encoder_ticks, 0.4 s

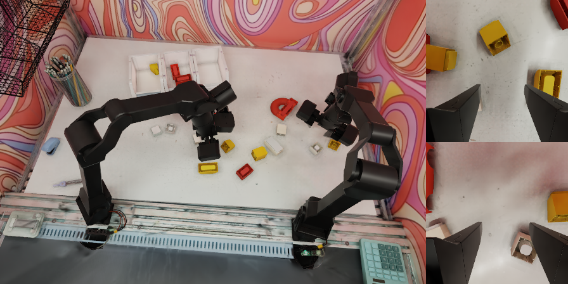R joints -11 93 62 -47 -2 18, 320 -364 61, 22 -1 -98, -48 -87 -10, 50. L joints -51 108 85 -56 5 29, 238 -7 77, 5 -19 -98, -98 -18 -2, 45. Camera -159 -29 811, 47 2 -88, 8 -100 2
1918,3103,2757,1512,2030,2251,50,1471,3277,3010,1409,2100,2377,45

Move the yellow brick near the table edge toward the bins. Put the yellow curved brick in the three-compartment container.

1783,3056,2706,1551,2050,2057,50,1372,3209,2889,1417,2086,2300,45
